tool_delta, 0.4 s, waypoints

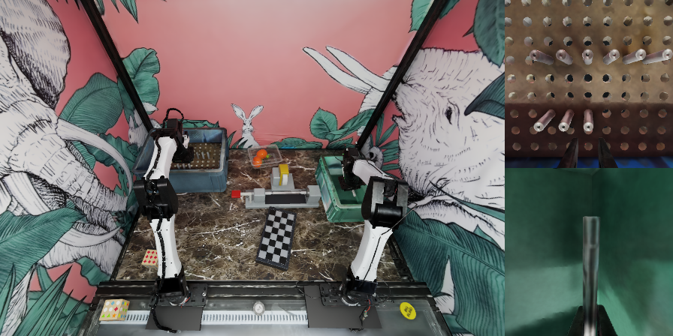R 482 820 555, 41 90 13, 91 -41 0, 11. L -306 719 639, -1 94 34, 100 0 2, 19. Camera 879, 0 77 64, 100 0 0

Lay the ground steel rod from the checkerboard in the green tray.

R497484535501499499489 L495502537499497500501
